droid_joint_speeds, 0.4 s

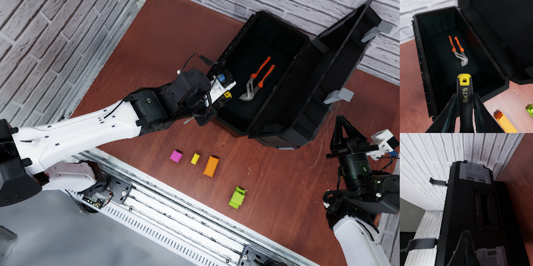R joints -6 90 38 52 -41 90, 434 -245 228, 83 56 -2, -2 0 -100, 0. L joints -34 89 64 -18 0 -1, 367 62 168, 60 -40 -69, -54 -84 2, 25. Camera 143 3 754, 20 10 -97, 44 -90 -1

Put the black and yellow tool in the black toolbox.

[0.00, 0.00, 0.00, 0.00, 0.00, 0.00, 1.00, -0.01, 0.44, 0.45, -0.01, -0.21, -0.17, 1.00]
